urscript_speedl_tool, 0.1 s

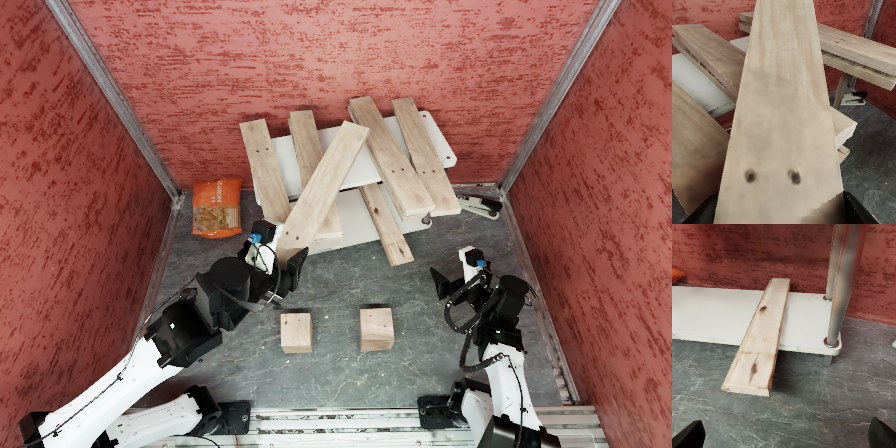R 273 817 416, -38 28 88, 92 1 40, 92. L -101 606 353, 48 27 83, 87 -3 -49, 65. Camera 1005, -1 83 56, 100 2 0

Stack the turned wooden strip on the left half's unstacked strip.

speedl(in_tool([0.000, 0.000, 0.000, 0.00, 0.00, 0.00]), a=5) # right
rq_move(0) # right
speedl(in_tool([0.025, -0.040, 0.080, 0.68, -0.20, -0.09]), a=5) # left
rq_move(127) # left
